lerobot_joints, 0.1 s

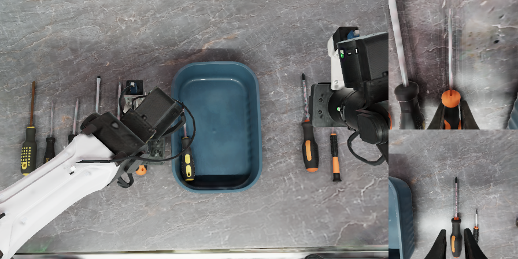R joints 16 84 61 -47 2 14, 313 -227 115, 32 5 -95, 1 -100 -5, 23. L joints -43 102 60 -41 -5 -41, 248 101 17, 13 1 -99, 0 -100 -1, 19. Camera 159 -1 777, 16 0 -99, -1 -100 0
{"right_j1.pos": 15.5, "right_j2.pos": 84.3, "right_j3.pos": 60.5, "right_j4.pos": -47.2, "right_j5.pos": 1.6, "right_j6.pos": 14.0, "right_grip.pos": 25, "left_j1.pos": -42.7, "left_j2.pos": 102.4, "left_j3.pos": 59.6, "left_j4.pos": -41.3, "left_j5.pos": -5.5, "left_j6.pos": -41.4, "left_grip.pos": 20}

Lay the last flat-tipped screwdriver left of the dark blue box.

{"right_j1.pos": 15.5, "right_j2.pos": 84.3, "right_j3.pos": 60.5, "right_j4.pos": -47.2, "right_j5.pos": 1.6, "right_j6.pos": 14.0, "right_grip.pos": 25, "left_j1.pos": -42.7, "left_j2.pos": 102.2, "left_j3.pos": 59.7, "left_j4.pos": -41.6, "left_j5.pos": -5.6, "left_j6.pos": -41.5, "left_grip.pos": 34}
